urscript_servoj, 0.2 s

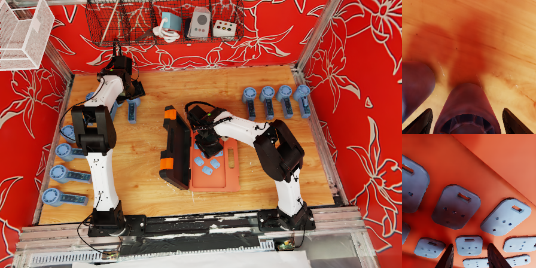R joints 43 117 84 -55 -9 99, 265 -24 24, -8 12 -99, -83 -56 0, 38. L joints -2 135 114 -49 -7 -22, 541 301 50, 36 10 -93, 36 -93 4, 80. Camera -103 5 888, 47 -1 -88, -3 -100 0
servoj([0.7572, 2.0493, 1.4624, -0.9529, -0.1556, 1.7284]) # right
rq_move(154) # right
servoj([-0.0433, 2.3486, 1.9922, -0.8530, -0.1249, -0.3851]) # left
rq_move(40) # left

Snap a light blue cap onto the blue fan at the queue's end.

servoj([0.7567, 2.0549, 1.4628, -0.9481, -0.1532, 1.7279]) # right
rq_move(157) # right
servoj([-0.0432, 2.3583, 1.9878, -0.8509, -0.1226, -0.3841]) # left
rq_move(39) # left
